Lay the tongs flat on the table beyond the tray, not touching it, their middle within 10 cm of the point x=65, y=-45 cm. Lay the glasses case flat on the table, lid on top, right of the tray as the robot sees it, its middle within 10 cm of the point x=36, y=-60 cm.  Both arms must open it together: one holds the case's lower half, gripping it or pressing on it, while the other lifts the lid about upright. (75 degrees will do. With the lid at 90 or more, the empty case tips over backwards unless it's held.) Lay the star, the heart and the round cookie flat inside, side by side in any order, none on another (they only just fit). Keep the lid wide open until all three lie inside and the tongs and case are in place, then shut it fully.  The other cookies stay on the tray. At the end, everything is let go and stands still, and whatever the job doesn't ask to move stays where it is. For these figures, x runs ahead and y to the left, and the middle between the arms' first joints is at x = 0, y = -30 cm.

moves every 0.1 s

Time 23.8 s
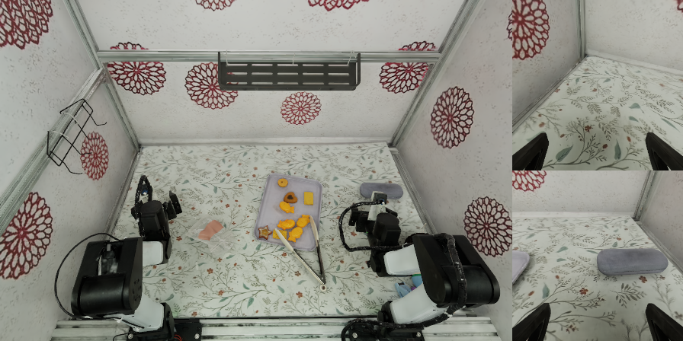C549 R596695382516531594599494486093 L415688384466529590593495537093

R483500486495499501460
R466500472489498502460
R452499461485497503460
R453504455482500504477
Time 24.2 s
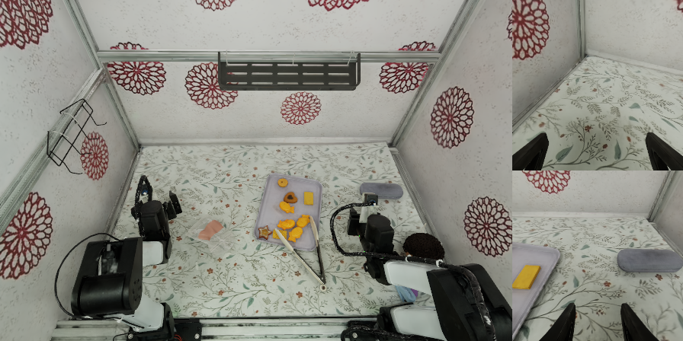C549 R582690375507534594600496494039 L415688384466529590593495537093

R460519451476503503486
R464522450473505501500
R466517451474506500500
R467512451476507500500
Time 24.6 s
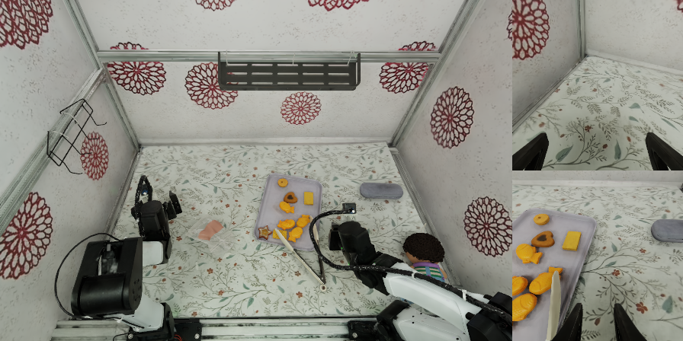C549 R565693363500552586600498501031 L415688384466529590593495537093

R469511450477508500500
R470511450478509501500
R479519458480508499500
R487525466484507498500
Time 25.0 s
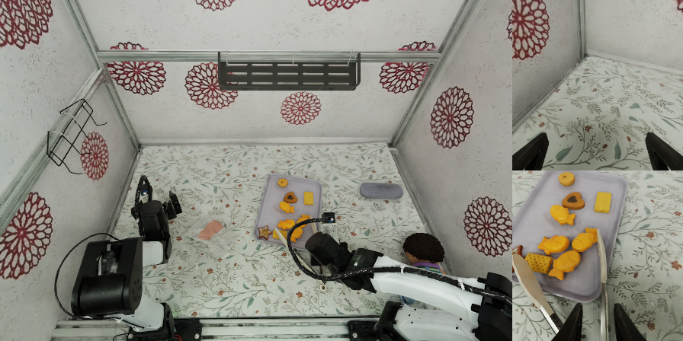C549 R549696347497571570600501503031 L415688384466529590593495537093

R501519480490507497500
R504509490495506498500
R503499497499505500500
R501496499500503500500
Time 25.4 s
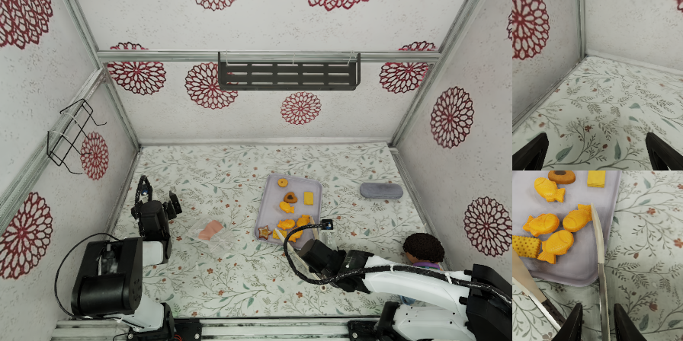C549 R549701343501576566600499499031 L415688384466529590593495537093

R500496500
R500495500
R500496501
R501498500
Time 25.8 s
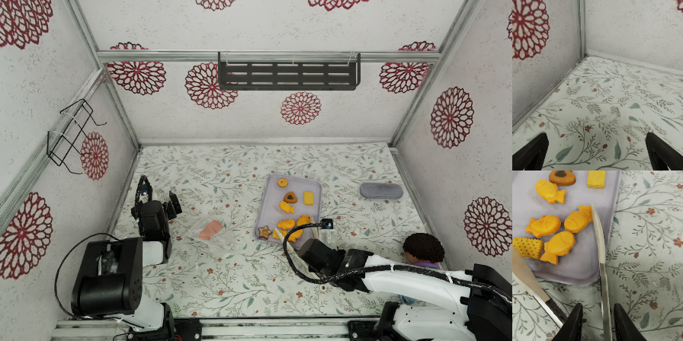C549 R549700343502576565600500498031 L415688384466529590593495537093

R502499500
R502500501
R501499501
hold
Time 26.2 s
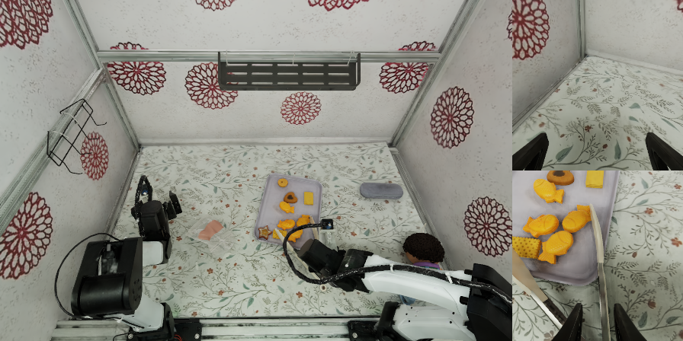C549 R549700343503576565600499497031 L415688384466529590593495537093

hold
hold
hold
R504508504501494502500
R507516508502488503500
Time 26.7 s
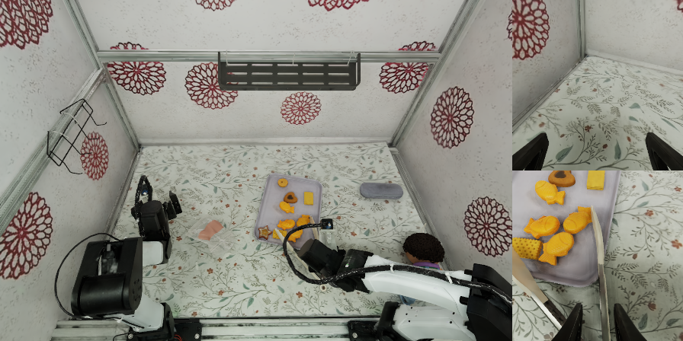C549 R550701344502575566600499499031 L415688384466529590593495537093

R508525506501489502500
R502526503500491502500
R493521501500492502500
R494519500500494502500
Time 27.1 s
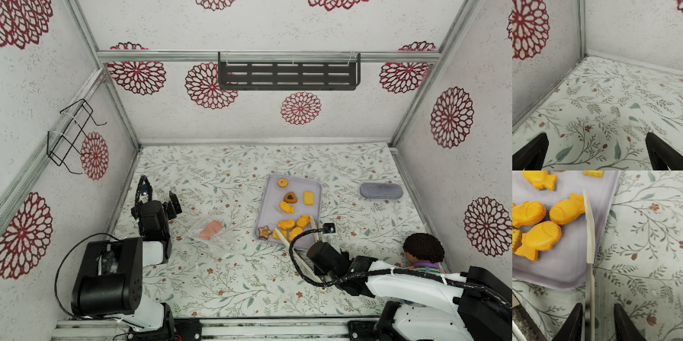C549 R553708345499575566600497504031 L415688384466529590593495537093

R495514499499496502500
R496509499499497503500
R497505499499498503500
R498505498499498502500
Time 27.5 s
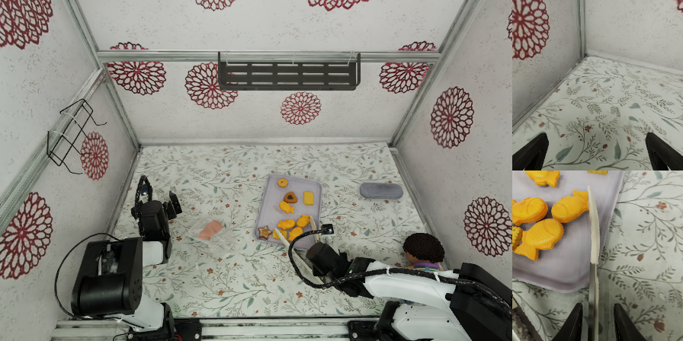C549 R552710345498574567600498506031 L415688384466529590593495537093

R499506497
R500506497
R501505497
R500503498
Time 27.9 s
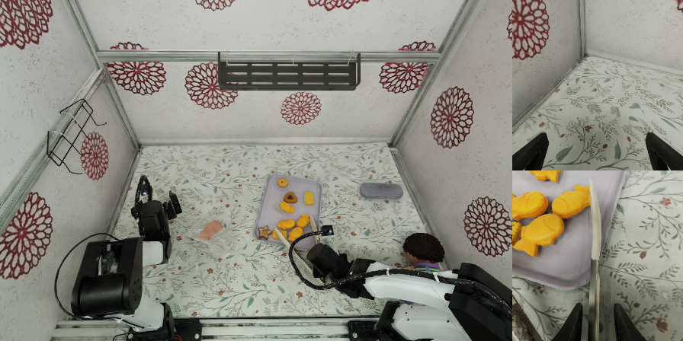C549 R552711344496575566600499507031 L415688384466529590593495537093

hold
hold
hold
hold
R501500500500500500494
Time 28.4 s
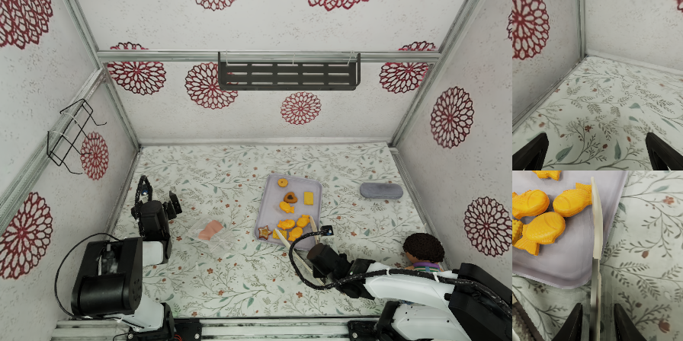C549 R552711344495575566600499508029 L415688384466529590593495537093

R501500500500500500494
R500500500500500500488
R500499500500500500488
R500499500500500501489
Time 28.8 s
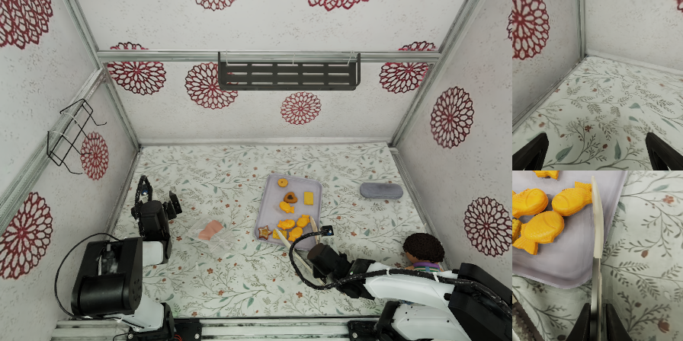C549 R552711344495576565600499508014 L415688384466529590593495537093

R500499501500500500492
R500499501500500500493
R501500500500500500495
R501500499500500499495
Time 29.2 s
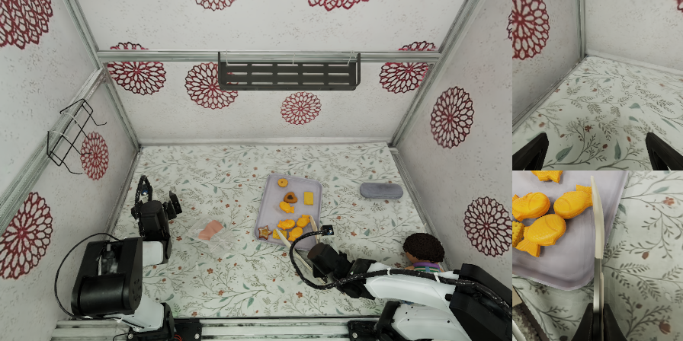C549 R552711345495575566600500508009 L415688384466529590593495537093

R501501499500500499495
R501501499500500499504
hold
hold
hold
hold
R502501500
R502501500
R502501500
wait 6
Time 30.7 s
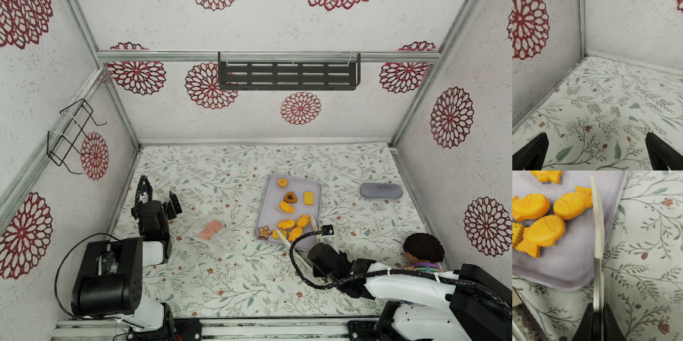C549 R552711345495575566600500508009 L415688384466529590593495537093

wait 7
R498482500500498500500
R496463501500496500500
R496444517501493501500
R494431535502490504500
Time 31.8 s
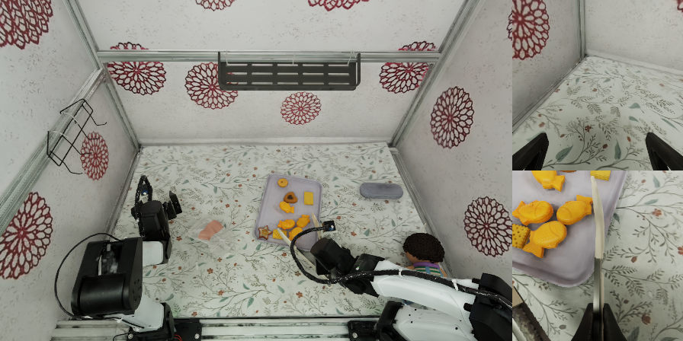C549 R554703346496576565599497510009 L415688384466529590593495537093

R499450557502490504500
R502474568500488502500
R500495574499485501500
R494497580500482503500
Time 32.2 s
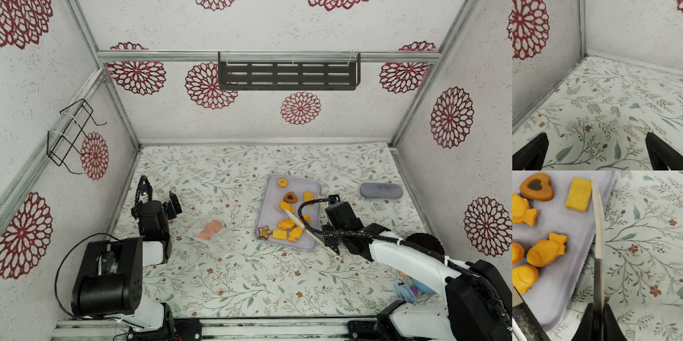C549 R562702364499583556599493513009 L415688384466529590593495537093

R486482589506480507500
R484471597511480509500
R486468599512481509500
R489470596511482508500
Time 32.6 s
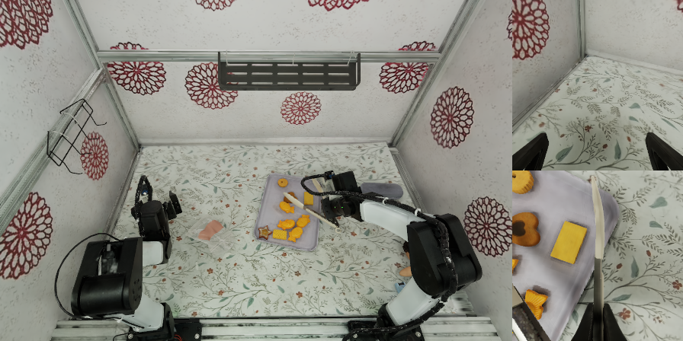C549 R563702386492584553597495523009 L415688384466529590593495537093

R492474593509482507500
R495476589507483506500
R496481582504482505500
R497486577501482505500
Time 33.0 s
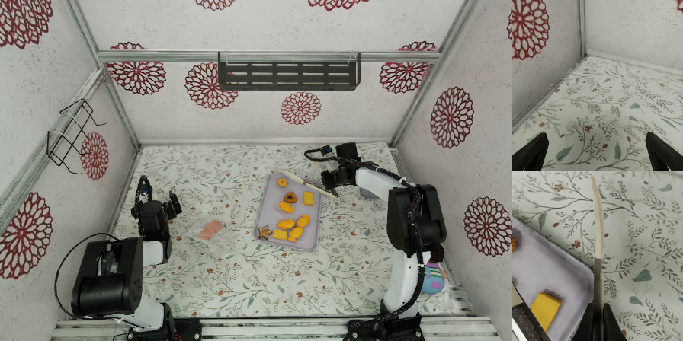C549 R565700418482582554593496537009 L415688384466529590593495537093

R498491573502483505500
R498495571503484505500
R497507552503486505500
R495516535503488505500
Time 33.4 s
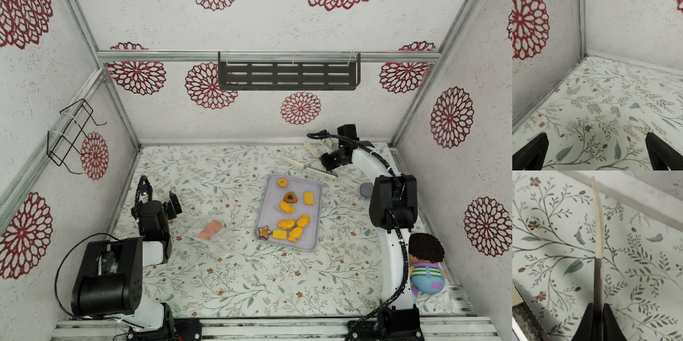C549 R568704440476582552588496547009 L415688384466529590593495537093

R493519518501491505500
R491515516503493505500
R491505516505495506500
R492505512505496505500
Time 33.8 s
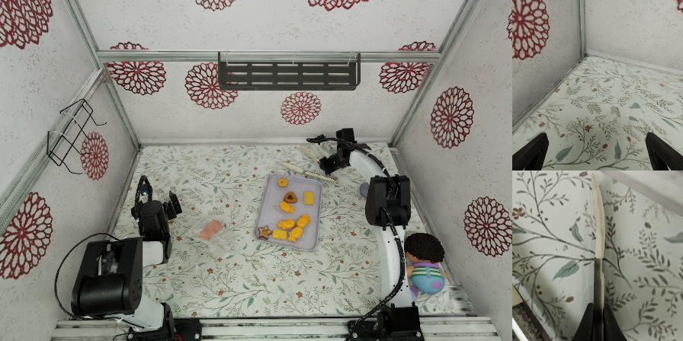C549 R568711441473583548585498552009 L415688384466529590593495537093

R493504510504497505500
R494503509504497504500
R494502508503498504500
R495502508503498504500
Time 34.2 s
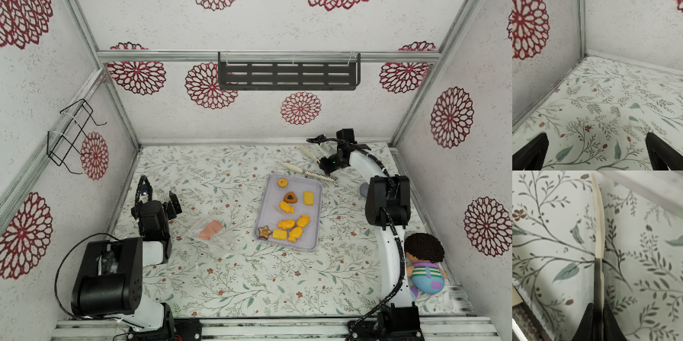C549 R567712442472583549585498553009 L415688384466529590593495537093

R495502507503498504500
R495502507503498504500
R495502506502499503500
R496500505
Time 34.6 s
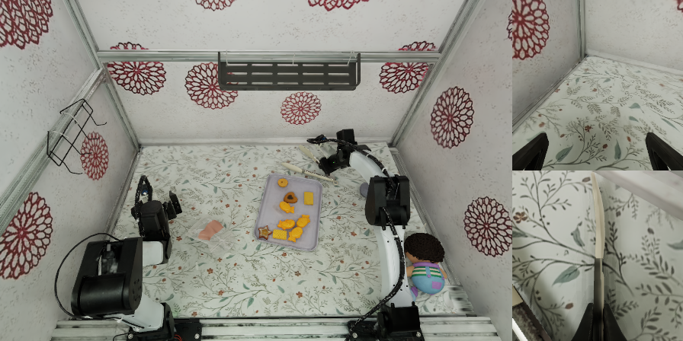C549 R567712443470582549584499554009 L415688384466529590593495537093

R497500505
R498500504
R498500502501500501520
R498501501501500501520
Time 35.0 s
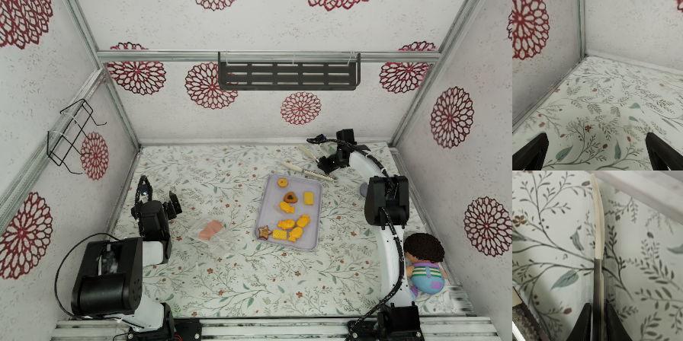C549 R566713444469581550584499554021 L415688384466529590593495537093

R498500500500500501513
R499496499
R499494499
R500495499
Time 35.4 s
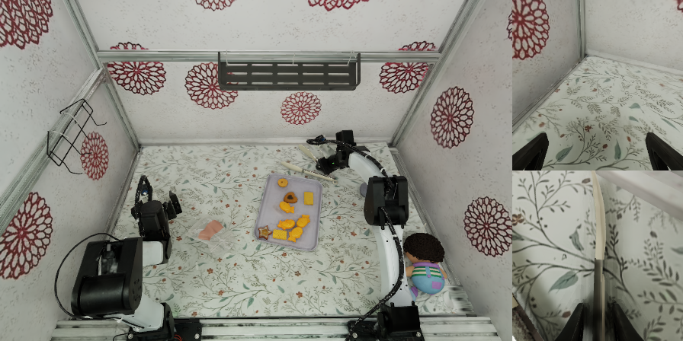C549 R566714444469581550584499554028 L415688384466529590593495537093

R505467500501506500533
R510440501502512500533
R518429497502527502517
R525421493502539503500
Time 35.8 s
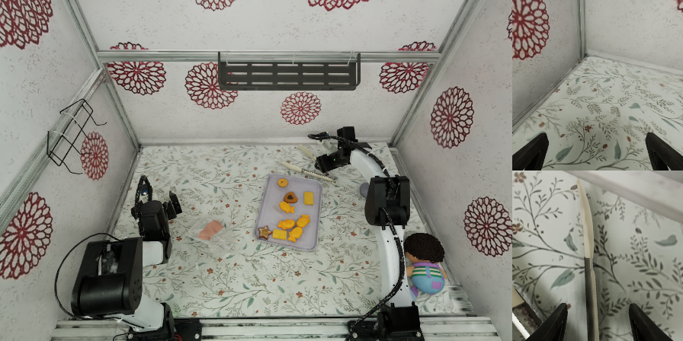C549 R568710443472582550588502547060 L415688384466529590593495537093

R533435485502546503526
R536459478500547503526
R539487472496549504513
R541501472496550504500
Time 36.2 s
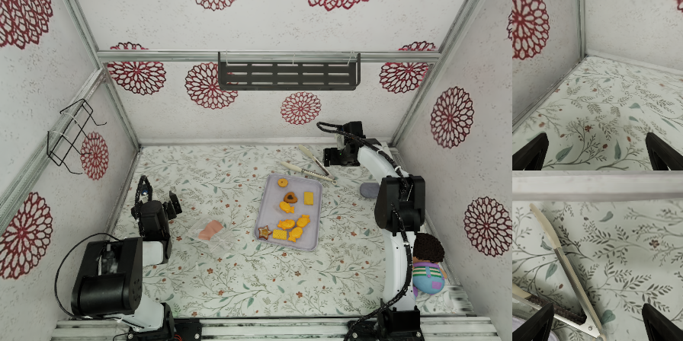C549 R578699436495584554600506500086 L415688384466529590593495537093

R545495474498553503500
R548483474500555502500
R551470475502556501500
R553467471502557500500
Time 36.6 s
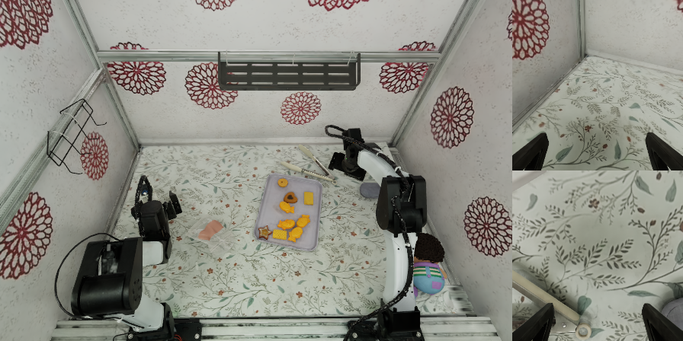C549 R589704428516588544587507452086 L415688384466529590593495537093

R555469468501558500500
R558470466501558500500
R557476459498561499500
R555487451494563500500
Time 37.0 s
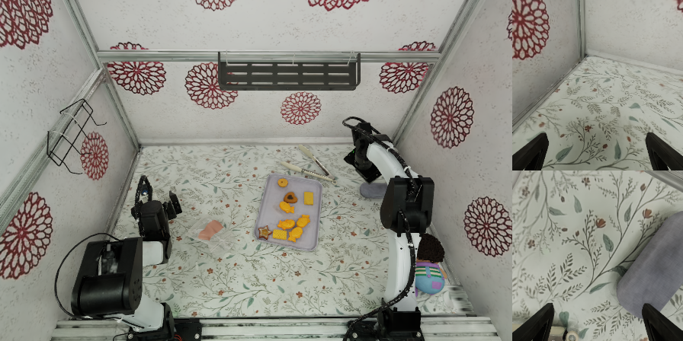C549 R601697422531589533555511417086 L415688384466529590593495537093

R551503454492559500500
R548517457490554500500
R534517465490537498500
R521508473492522496500
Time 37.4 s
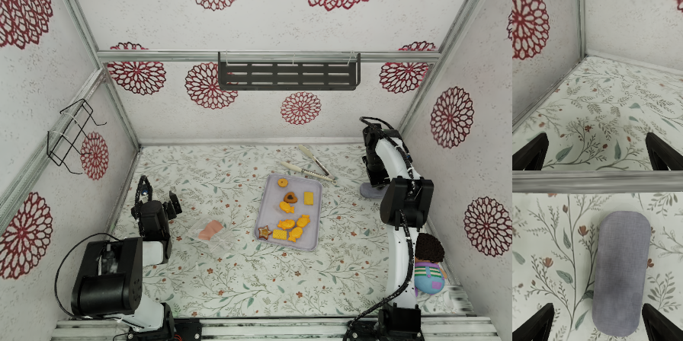C549 R615701414538592509502508400086 L415688384466529590593495537093

R510497479494511495500
R506491486496505494500
R507490490497503494500
R507490492497501494500
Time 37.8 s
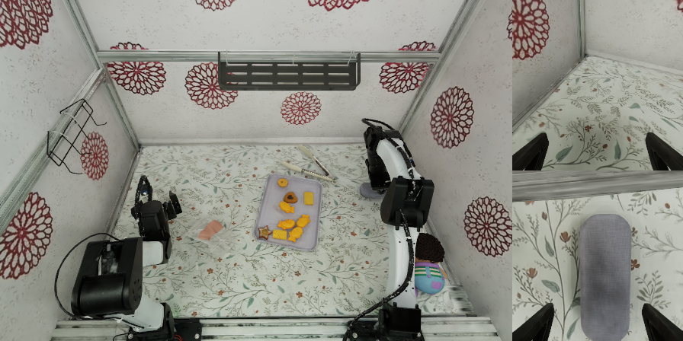C549 R616702412538592504496506400086 L415688384466529590593495537093

R505491494497500495500
R504493496498500496500
R502497497
R500501498
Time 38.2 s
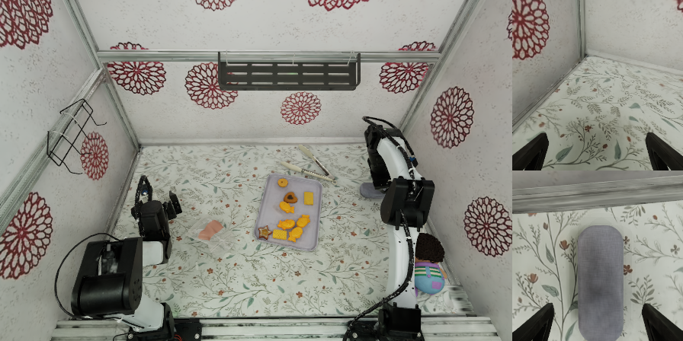C549 R618699410543590502495504400086 L415688384466529590593495537093

R498502499
R498502500
R499502500
R500502500
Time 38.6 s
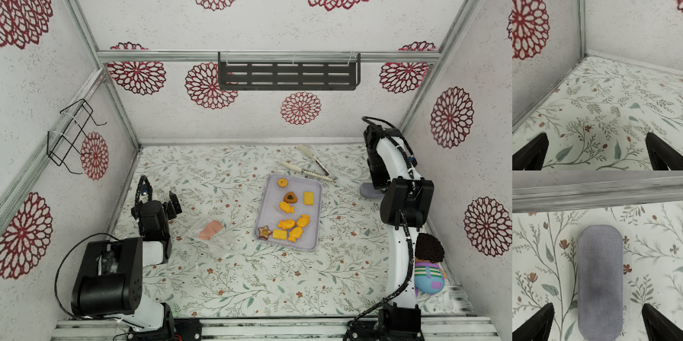C549 R618699410543590502496504400086 L415688384466529590593495537093

R500502500
R500502500
R500502500
R500502500
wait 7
R501514502501500501500
R503527504
R503533504
R502527507504500500500
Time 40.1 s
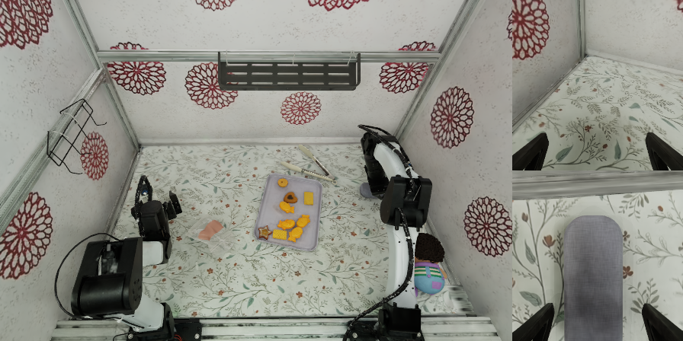C549 R618708409543590499496501400086 L415688384466529590593495537093

R501521507504499500500
R501515507504499500500
R502505508504500500500
R502500507504500500500
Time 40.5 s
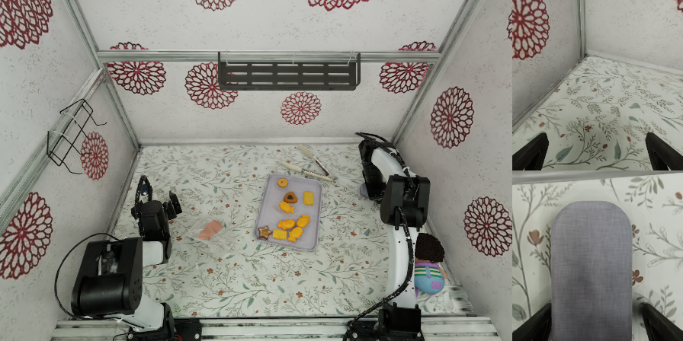C549 R618714409543590500496501400086 L415688384466529590593495537093

R501498506503500500500
R501498504
R501498503
R502498503
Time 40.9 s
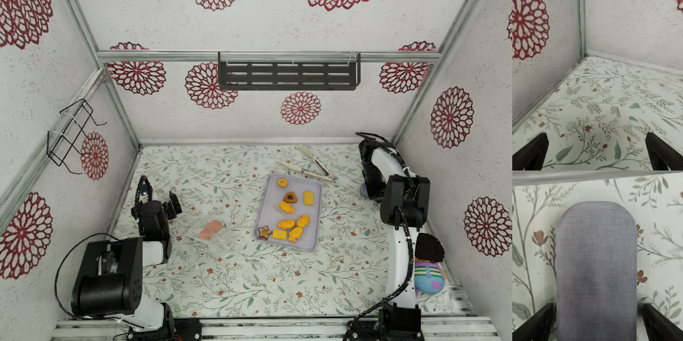C549 R618714410543590501496503400086 L415688384466529590593495537093

R501498502
R500498502
R500498501
R500498501
R500498501
R500498501
R500498501
R501498501
R501498501
R501498501
R500498501
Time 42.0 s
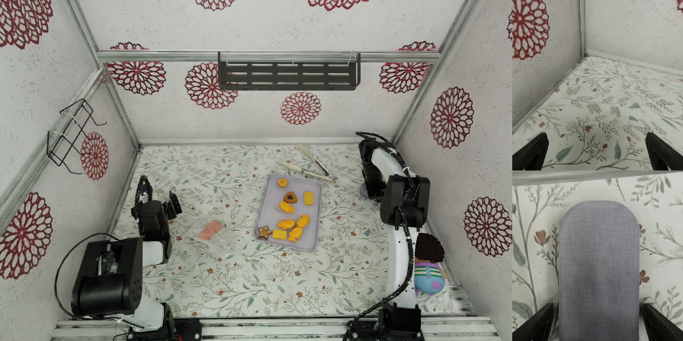C549 R618714410543590501496503400086 L415688384466529590593495537093

hold
hold
hold
hold
R500500499500500500495
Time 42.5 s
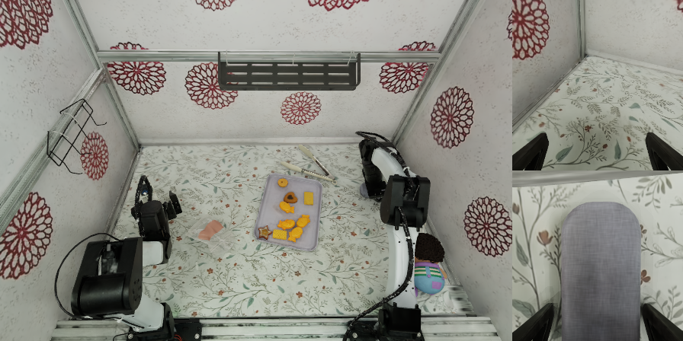C549 R618713410543590502496504400085 L415688384466529590593495537093

R500500499500500500495
R500500499500500500490
R500500499500500500490
R500500499500500500490
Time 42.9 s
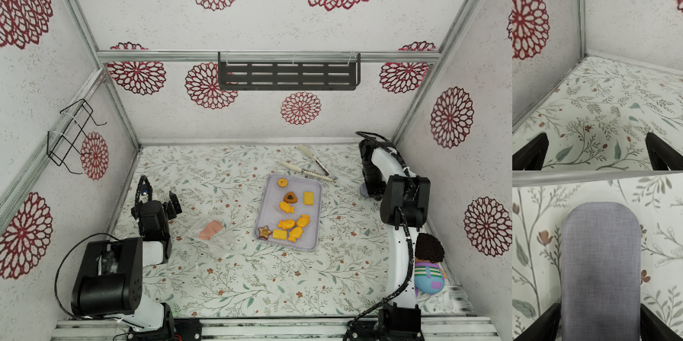C549 R618713410543590502496504400072 L415688384466529590593495537093

R500500499500500500490
R500500499500500500490
R500500499500500500490
R500500499500500500490
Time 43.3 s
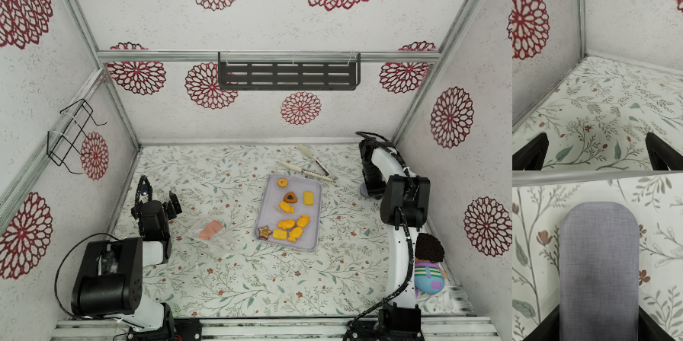C549 R618713410543590502496504400063 L415688384466529590593495537093

R500500499500500500495
R500500499500500500495
R500500499500500500495
R500500499500500500505
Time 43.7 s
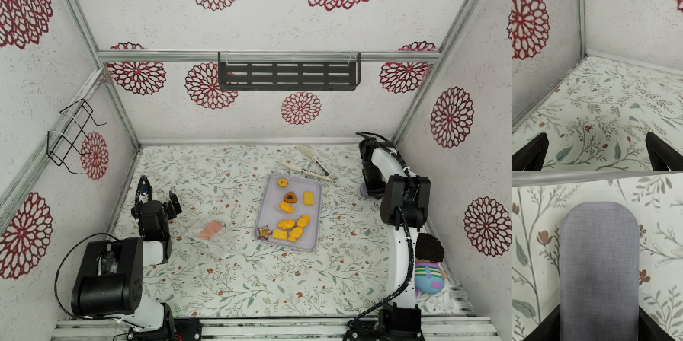C549 R618713410543590502496504400063 L415688384466529590593495537093

hold
hold
R496484496499496500500
R492469492498492500500
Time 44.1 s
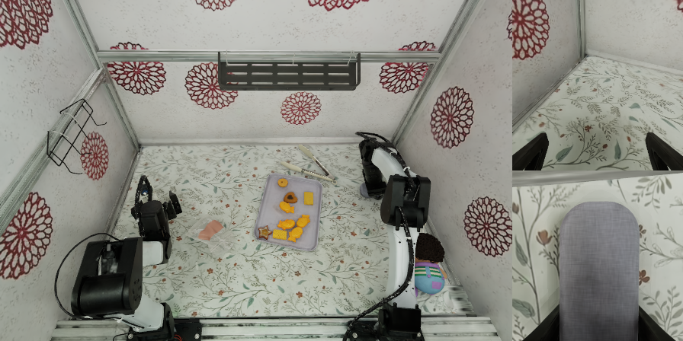C549 R618713410543590502496504400063 L415688384466529590593495537093

R480468472498486500500
R471467456500482500500
R463471450504479500500
R460474464511478500500
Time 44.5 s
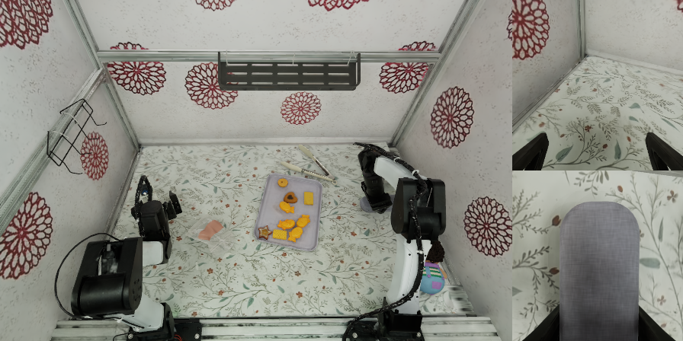C549 R610708389541591500513495401063 L415688384466529590593495537093

R461484473514478500500
R463491474513478500500
R472504484511482500500
R480513495509485500500
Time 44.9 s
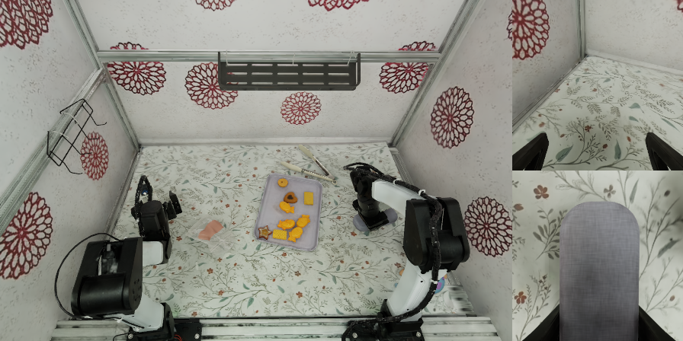C549 R600709374538592511533498406063 L415688384466529590593495537093

R489515508508491500500
R493512513507494500500
R494502517507496500500
R494499516506497500500
